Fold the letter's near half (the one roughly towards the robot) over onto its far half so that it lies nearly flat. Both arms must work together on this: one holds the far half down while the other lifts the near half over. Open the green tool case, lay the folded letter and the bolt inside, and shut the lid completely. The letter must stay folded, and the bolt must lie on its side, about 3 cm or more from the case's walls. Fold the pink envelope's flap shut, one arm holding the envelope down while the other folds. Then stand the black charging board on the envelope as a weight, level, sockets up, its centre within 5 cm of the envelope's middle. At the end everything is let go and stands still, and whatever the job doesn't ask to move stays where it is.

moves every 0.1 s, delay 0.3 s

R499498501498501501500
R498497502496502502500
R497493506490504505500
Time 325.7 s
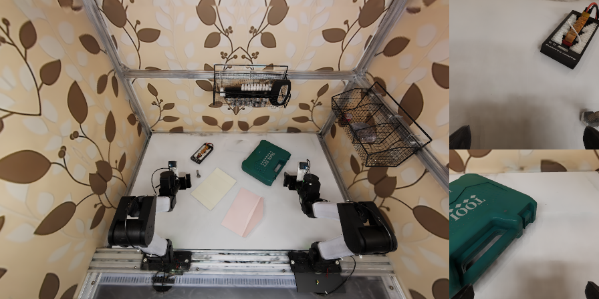C551 R586700382504543590600500496094 L439706382504555584600491501094

R495484511488506508500
R495480514485509510460
R495488509481510511460
R495499503476511511460
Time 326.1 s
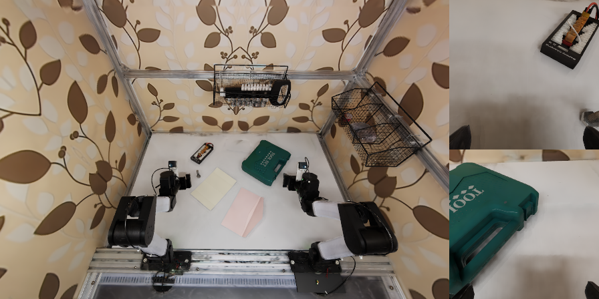C551 R585701382503549587600501495094 L439706382504555584600491501094

R496506500474511511473
R495511499472512511482
R495513498472512511500
R494512497472511511500
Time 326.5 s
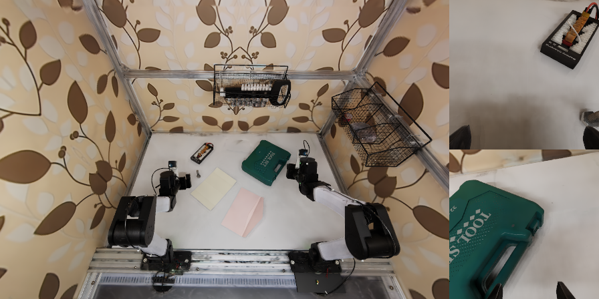C551 R583693389503560580599511488038 L439706382504555584600491501094

R494510497473510511500
R492509497473510512500
R492510496473510512500
R491511495473510512500
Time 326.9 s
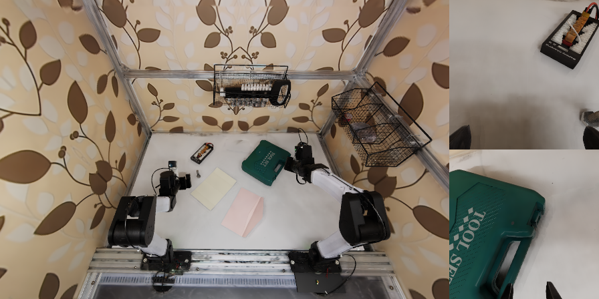C551 R581694393503577564595517475028 L439706382504555584600491501094

R491511494473510512500
R492512494473510512500
R494512493474510512500
R496510490479508509500
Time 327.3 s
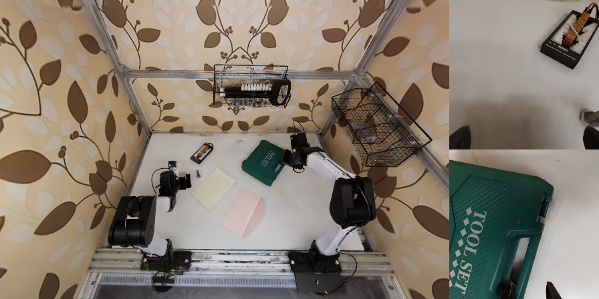C551 R578695397499589545591520463028 L439706382504555584600491501094

R497509488481507508500
R496508488483506507500
R496507493484506507500
R497507493486505506500
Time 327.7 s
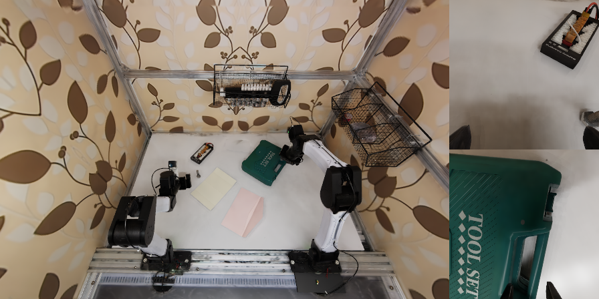C551 R576697399492596528585521452028 L439706382504555584600491501094

R498507492487505505500
R498506492487504505500
R499504493490503503500
R500503493492503502500
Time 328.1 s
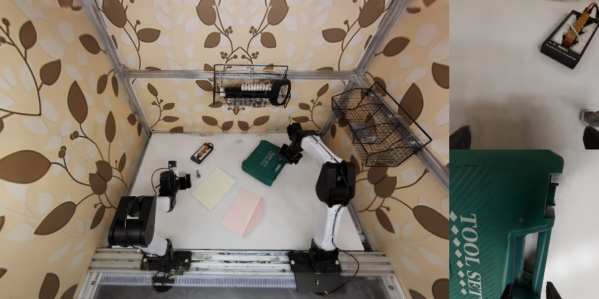C551 R575699400488598518582520446028 L439706382504555584600491501094

R501502490494502501500
R501501492495502501500
R501501494496501501500
R501501494496501501500
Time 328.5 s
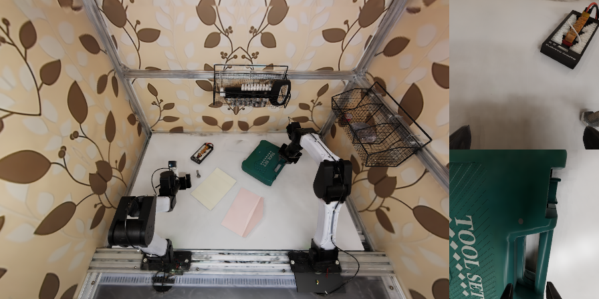C551 R574700400486598513580519443028 L439706382504555584600491501094

R502500496497501500500
R501500498
hold
hold
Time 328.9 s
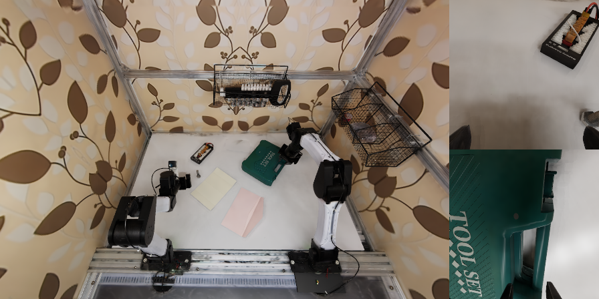C551 R574700399485598510580518442028 L439706382504555584600491501094

hold
hold
hold
hold
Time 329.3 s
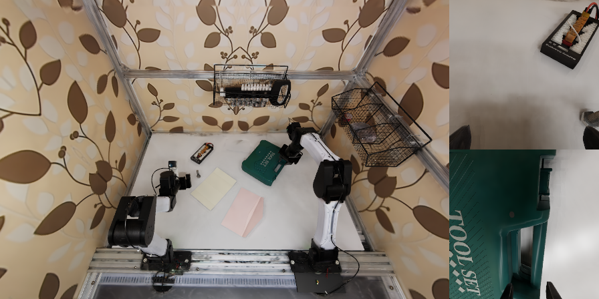C551 R574700398485599509579517442028 L439706382504555584600491501094

R500504499
R500507498500501500500
R499515496
R499521494
R499521494500501500500
R499517497
R499512501503501501500
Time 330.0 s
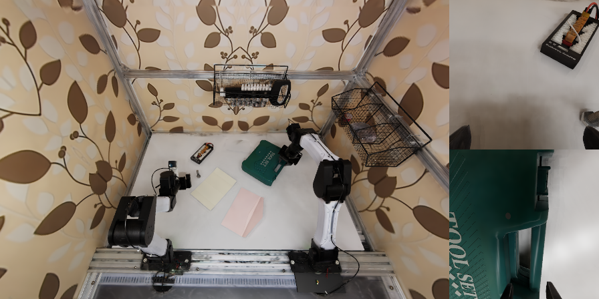C551 R574703397485599508579516441028 L439706382504555584600491501094

R499509502503501501500
R498507501
R499508500
R499507499
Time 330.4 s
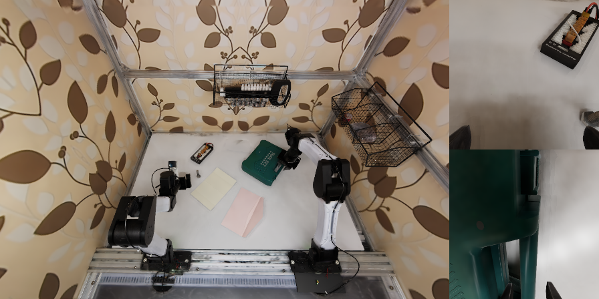C551 R575709396485599506578515440028 L439706382504555584600491501094

R499507499
R499507499
R500507497
R499506497
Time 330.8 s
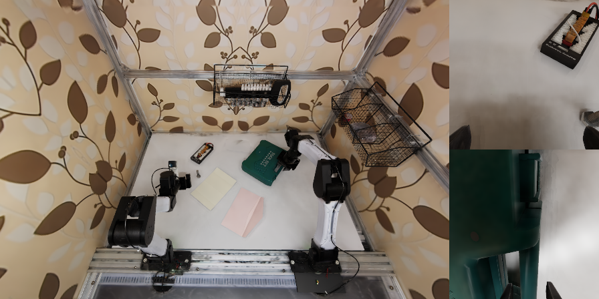C551 R575711397485599508578517440028 L439706382504555584600491501094

R499504497
R500503497
R499503497
R500503497
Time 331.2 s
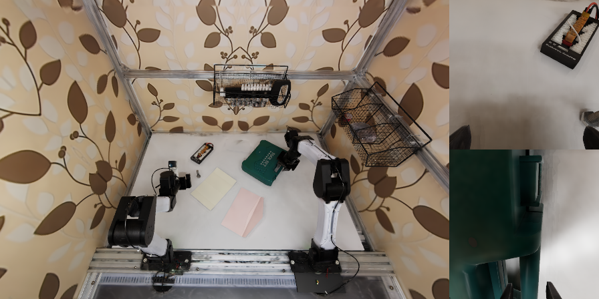C551 R574712397485599509578517440028 L439706382504555584600491501094

R500502497
hold
hold
R499497501
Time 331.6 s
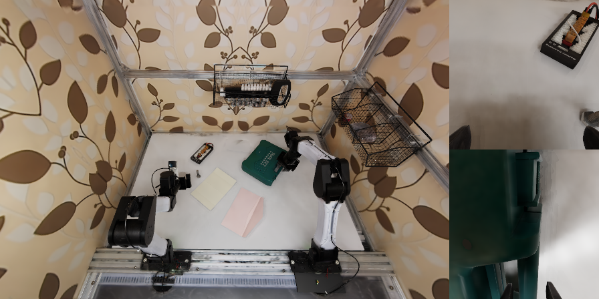C551 R575713396485599508578517440028 L439706382504555584600491501094

R499497501
R499497500
R500497500
R500497500
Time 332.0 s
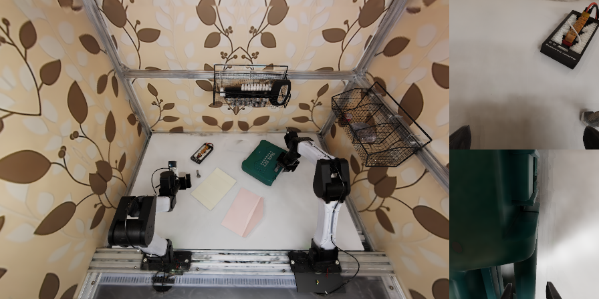C551 R575713396485599508578517440028 L439706382504555584600491501094

R500497500
R500497500
R500497500
R500497500
R500497500
R500497500
R500498500
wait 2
R500500499500500500472
R500501500500500500472
R500501500500500499485
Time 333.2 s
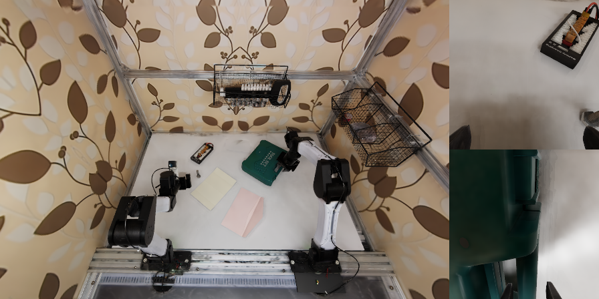C551 R574713396485599509578517440028 L439706382504555584600491501094

R500501499500500499485
R500501499500500499485
R501499499499500498490
R501497500497500497490
R501493501495500494490
R501489501493500490490
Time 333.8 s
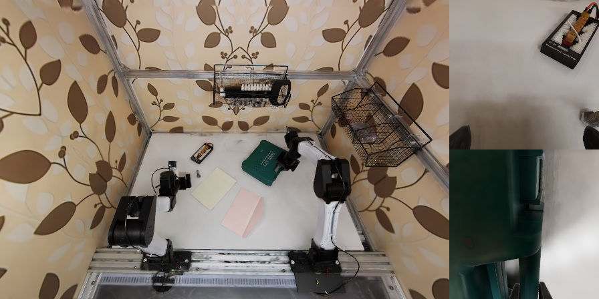C551 R574713396485598509578518440015 L439706382504555584600491501094

R501485501491500487490
R501483501490500486490
R501483502491500487490
R501484501492500487490
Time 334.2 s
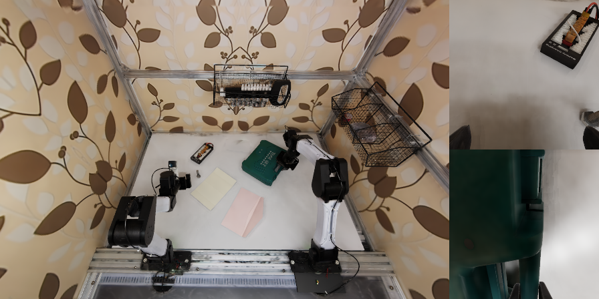C551 R574711396489599505578512439015 L439706382504555584600491501094

R501488500494501490490
R500500500500500500490
R500500500500500500490
R499505499
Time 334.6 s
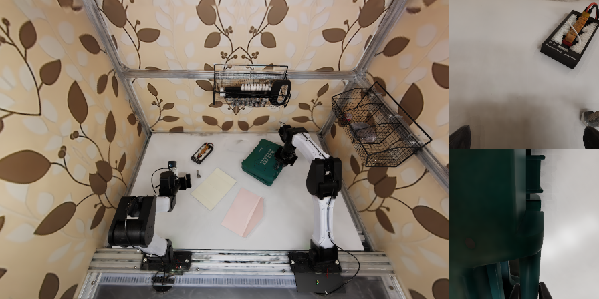C551 R574706397498600499579501439015 L439706382504555584600491501094

R497501500
hold
hold
R499499500500500501514
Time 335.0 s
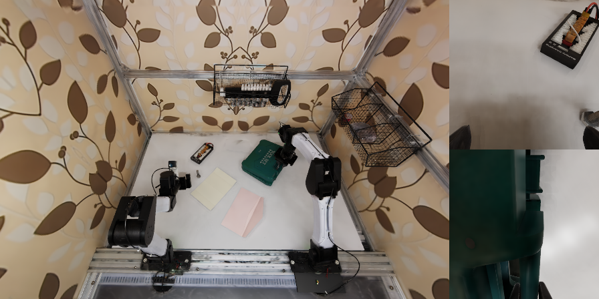C551 R574707397499600498579500439015 L439706382504555584600491501094

R499499500500500501510
R500496501501500501509
R501494501501500502500
R502488500503500504500
R502483499505500507500
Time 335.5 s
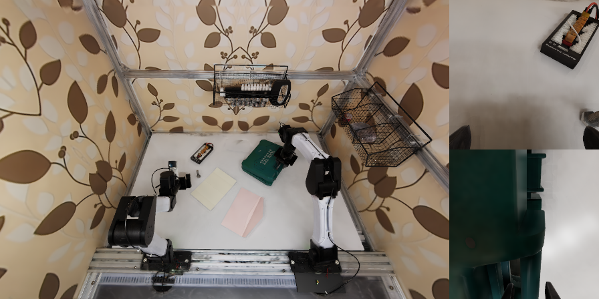C551 R574707397498600498579501439025 L439706382504555584600491501094

R505481498510500509500
R507480499514500511500
R507487501519501511500
R505492506523501511500
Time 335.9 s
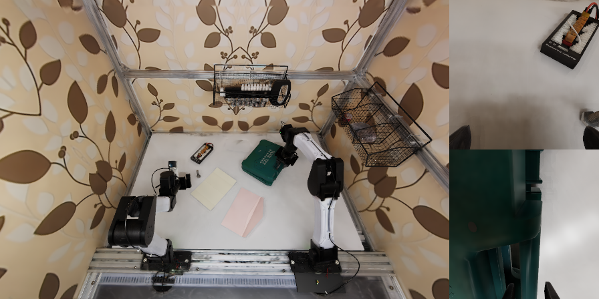C551 R574704395494600500579505439025 L439706382504555584600491501094

R504497509527502511500
R503498514529502511500
R503497518530503511500
R502494523531504512500
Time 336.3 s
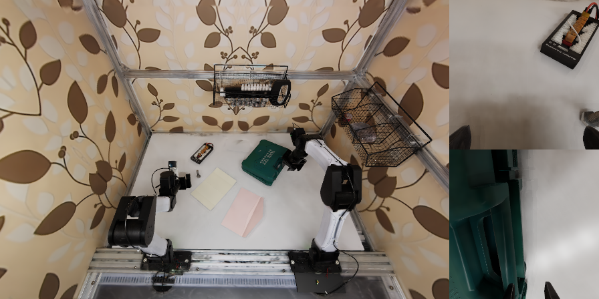C551 R577701389485598513575520437025 L439706382504555584600491501094

R500494524531505513511
R499494525531506514511
R498492525530506514506
R498490526530506514500
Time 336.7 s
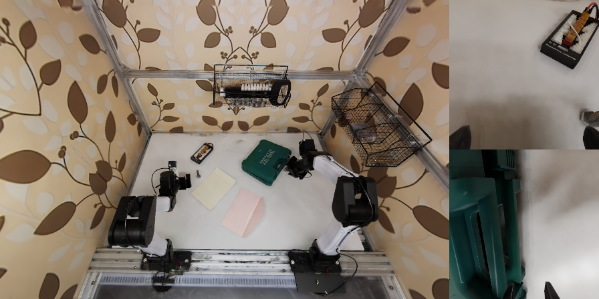C551 R579704386476591535570541441027 L439706382504555584600491501094

R498486526527505511500
R499483525523504509500
R499480524518503506500
R500480521514502504500
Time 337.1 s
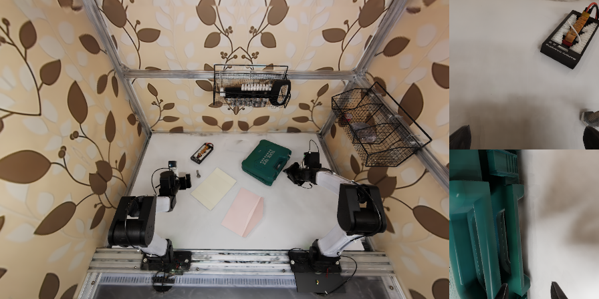C551 R579708386468578554559561447035 L439706382504555584600491501094

R501483517510501502500
R501488512507500501500
R501491510506500501500
R502492509505500501500
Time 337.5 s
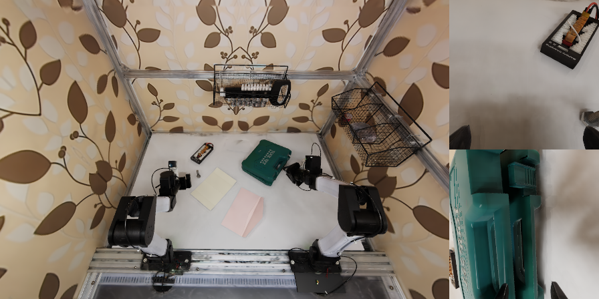C551 R578706390466569564554570453035 L439706382504555584600491501094

R502493508504500500500
R501496506
R500498504
R500499503
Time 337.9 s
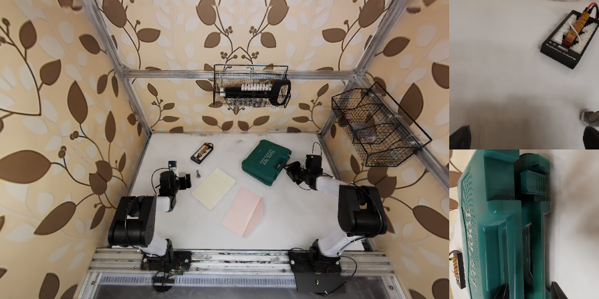C551 R578704391466566566553572456035 L439706382504555584600491501094

R500499503
R499500502
hold
hold
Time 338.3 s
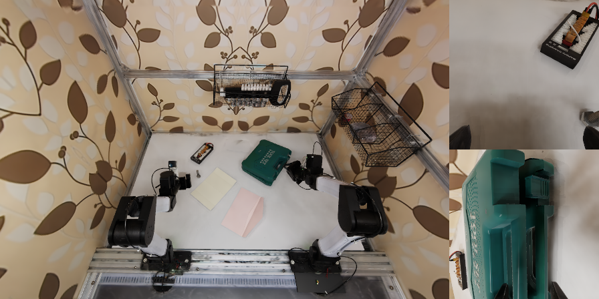C551 R579703392466565568553573457035 L439706382504555584600491501094

hold
R500502500
R500503500
R500503499
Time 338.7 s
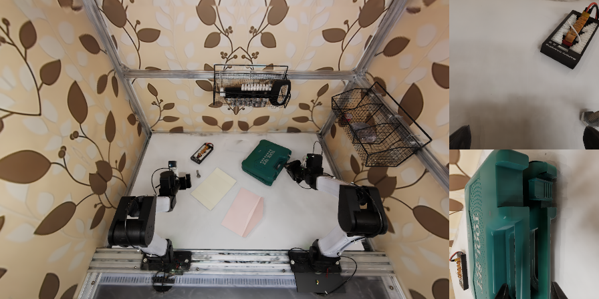C551 R579702392466565568553573457035 L439706382504555584600491501094

R500504498
R500502499
R500502499
R500502499
R501502499
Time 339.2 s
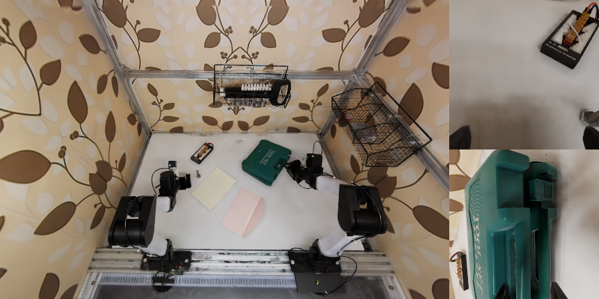C551 R579703393466565568553573457035 L439706382504555584600491501094

R501501499
hold
R498502500502501502524
R496502502504502503524
R492504505508504506513
R490506506510505509500
R486505508509505508500
R486500512509504507500
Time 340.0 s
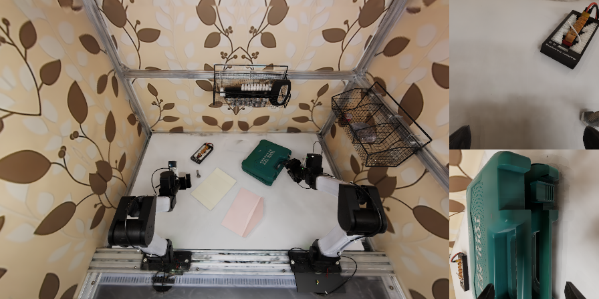C551 R579703393466563570552574458059 L439706382504555584600491501094

R487494514508504504500
R490495513506503503500
R494497509503503502500
R495497509503503501500
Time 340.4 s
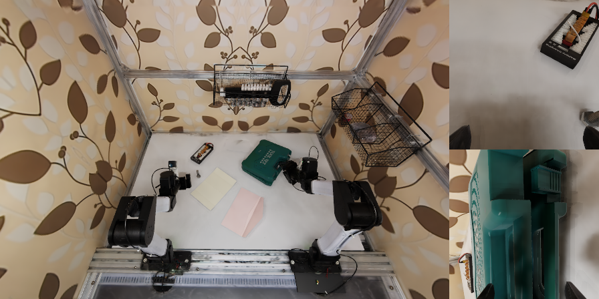C551 R574706395463557573547580462059 L439706382504555584600491501094

R495496510502503501500
R494496510502503501500
R495497509502503501500
R497497508502503501500
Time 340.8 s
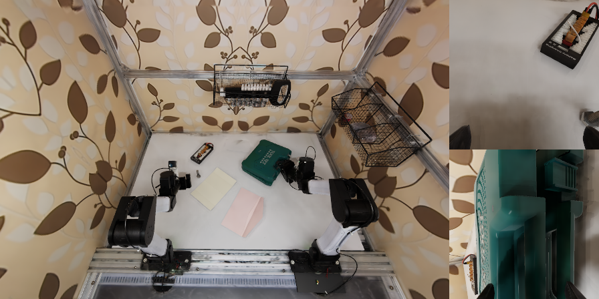C551 R571706397463555575546581463059 L439706382504555584600491501094

R497497507502503501500
R498497506502503501500
R499497505
R500497504
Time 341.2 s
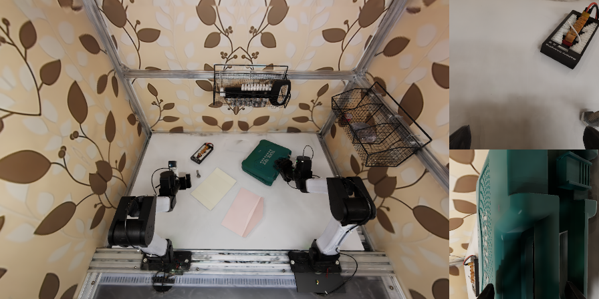C551 R569706399463555575545581464059 L439706382504555584600491501094

R501497504
R501496504
R501496504
R501496503
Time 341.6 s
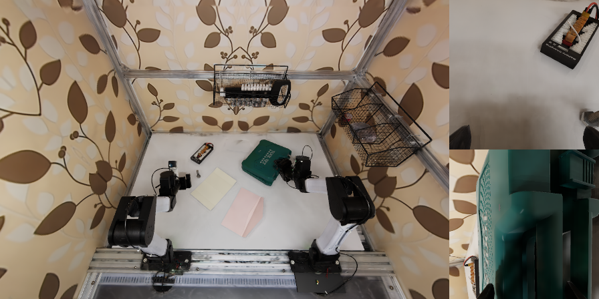C551 R569707399463555575545581463059 L439706382504555584600491501094

R500497503
R500498502
hold
hold
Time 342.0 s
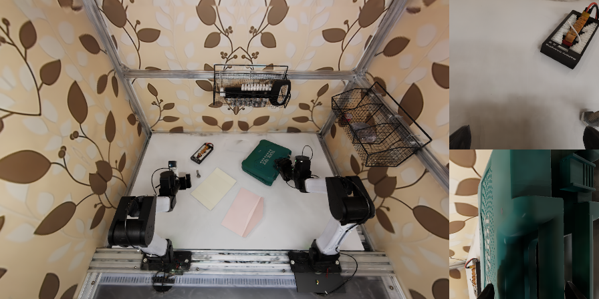C551 R569706400464554576544582463059 L439706382504555584600491501094

R499497500
R499494501
R496482503500500499500
R494471504499501498500
R489456506499503496492
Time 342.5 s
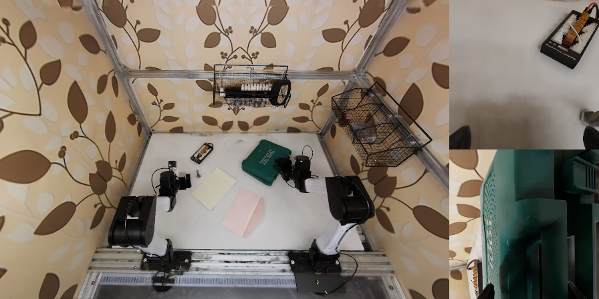C551 R569706400464553577544582464059 L439706382504555584600491501094

R485441508501505494491
R477430515503506492486
R472428519504508491491
R469438521502509490482
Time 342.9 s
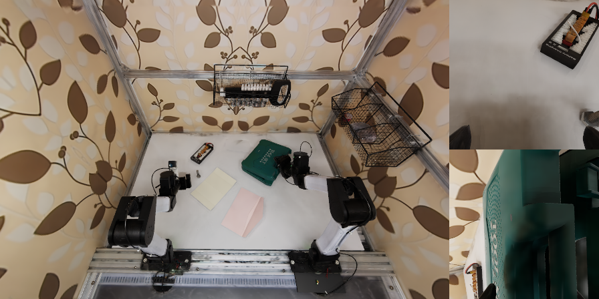C551 R568701402469557576546579460054 L439706382504555584600491501094

R470452519499510489486
R475470518496509490493
R483488516494509490500
R492500511493508491500
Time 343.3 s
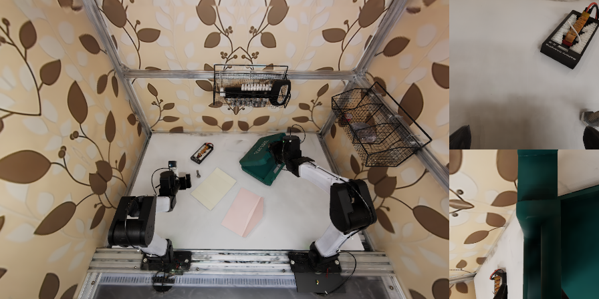C551 R555678410476553582550578464033 L439706382504555584600491501094

R498504506493506493500
R498504505494505495500
R497504504495503496500
R496503505495502496500
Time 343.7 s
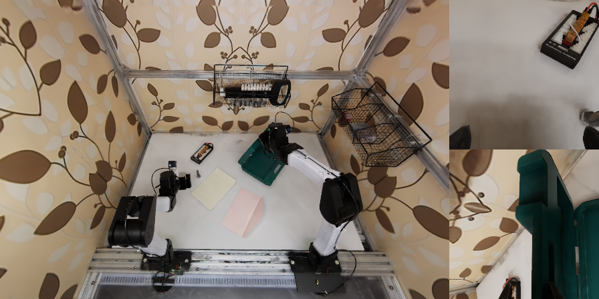C551 R546669417484554583554575461030 L439706382504555584600491501094

R496503503496502497500
R497503502496502497500
R498503501497502497500
R498503501497501497500
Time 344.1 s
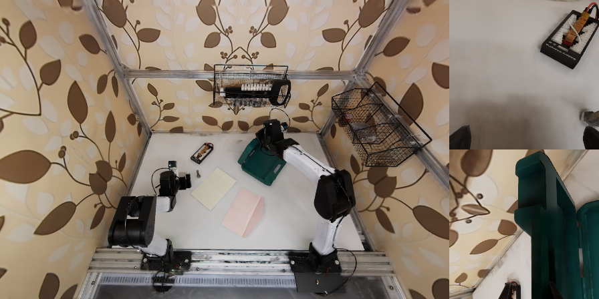C551 R543668420487557581555572458030 L439706382504555584600491501094

R497503502497501498500
R497503502497501498500
R499504500497501498500
R502505498497501498500
